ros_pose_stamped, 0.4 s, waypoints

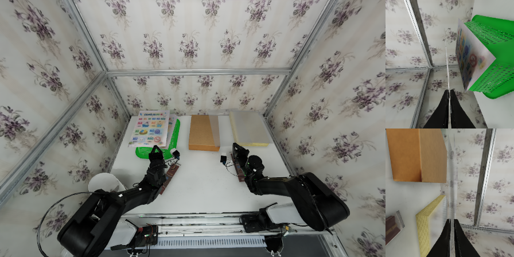R 358 -239 140, 99 10 -10, 10 2 99, 8. L 366 204 175, 98 19 -7, -7 1 -100, 2. Camera -40 43 786, 65 -6 -76, -10 -99 0
right_pose: {position: {x: 0.3584, y: -0.2392, z: 0.1397}, orientation: {x: 0.495, y: 0.554, z: 0.495, w: 0.451}}
right_gripper: {position: 0.0078}
left_pose: {position: {x: 0.3656, y: 0.2038, z: 0.1748}, orientation: {x: -0.558, y: 0.472, z: -0.430, w: 0.531}}
left_gripper: {position: 0.0018}

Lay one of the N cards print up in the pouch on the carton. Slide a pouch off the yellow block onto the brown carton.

right_pose: {position: {x: 0.3927, y: -0.0864, z: 0.1372}, orientation: {x: 0.523, y: 0.510, z: 0.476, w: 0.489}}
right_gripper: {position: 0.0000}
left_pose: {position: {x: 0.3647, y: 0.2028, z: 0.1770}, orientation: {x: -0.556, y: 0.469, z: -0.433, w: 0.533}}
left_gripper: {position: 0.0000}
